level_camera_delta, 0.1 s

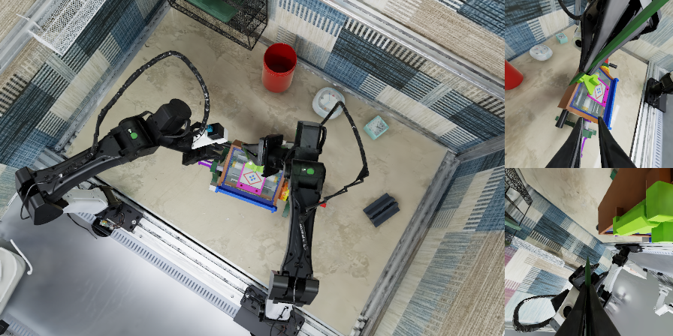R -13 911 222, -79 49 36, -8 50 -86, 7. L -89 939 217, 77 62 -14, -2 -19 -98, 21. Camera 1189, 0 98 18, 100 0 0

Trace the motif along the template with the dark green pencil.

R485516485502495477493 L486523499480495518501
